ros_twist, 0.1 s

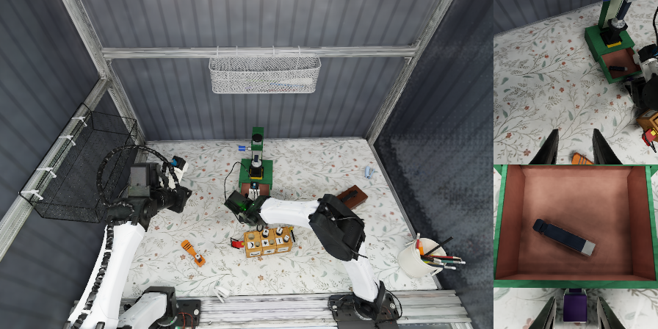R 337 23 27, 56 -6 -83, -10 -99 1, 40. L 295 248 244, 64 -29 -71, -41 -91 0, 31. Camera -122 54 880, 63 -1 -77, -2 -100 -1

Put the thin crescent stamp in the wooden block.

right_twist: {linear: {x: -0.007, y: -0.006, z: 0.104}, angular: {x: -0.08, y: 0.13, z: 0.44}}
right_gripper: {position: 0.040}
left_twist: {linear: {x: 0.000, y: 0.000, z: 0.000}, angular: {x: 0.00, y: 0.00, z: 0.00}}
left_gripper: {position: 0.032}
